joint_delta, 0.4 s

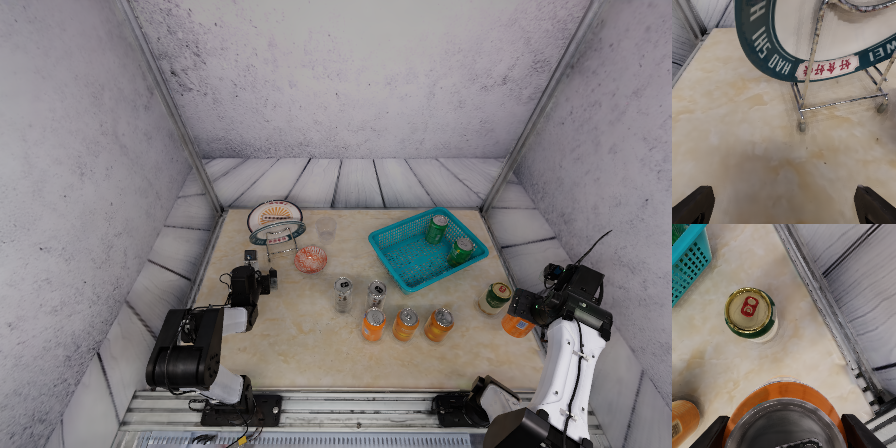R joints -37 55 57 -62 -4 -9, 195 -439 204, 45 -25 -86, -48 -88 1, 66. L joints 1 88 24 35 -5 0, 384 325 81, 87 9 -48, 8 -100 -6, 88. Camera -125 53 898, 66 1 -75, 0 -100 -1

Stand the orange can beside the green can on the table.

R496449334690469485495
